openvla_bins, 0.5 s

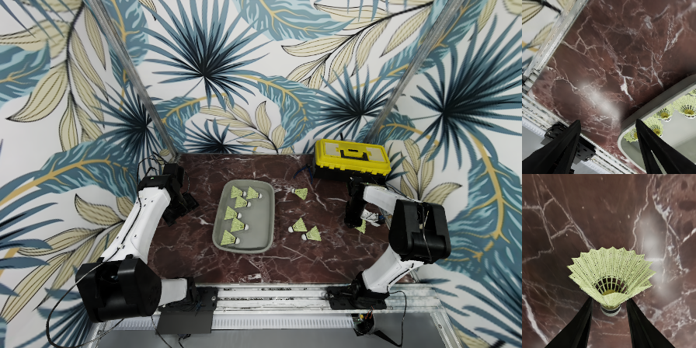R 416 223 820, 17 67 72, -37 72 -59, 45. L -299 158 685, -13 52 84, 71 -55 45, 74. Camera 798, 2 -62 -78

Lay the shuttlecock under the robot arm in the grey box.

128 130 130 128 128 128 34 128 128 128 128 128 128 199
